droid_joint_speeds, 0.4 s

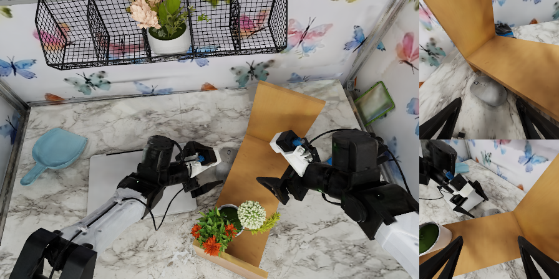R joints 6 81 58 -21 -32 -27, 372 -174 192, 56 60 -58, 73 -69 0, 93. L joints -27 124 77 12 41 37, 431 -43 82, 24 -86 -45, -97 -17 -20, 92. Camera 151 1 767, 47 -6 -88, -12 -99 0

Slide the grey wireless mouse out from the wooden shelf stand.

[0.00, 0.00, 0.00, 0.00, 0.00, 0.00, 0.00, -0.05, 0.27, 0.15, 0.25, 0.10, 0.25, 0.00]
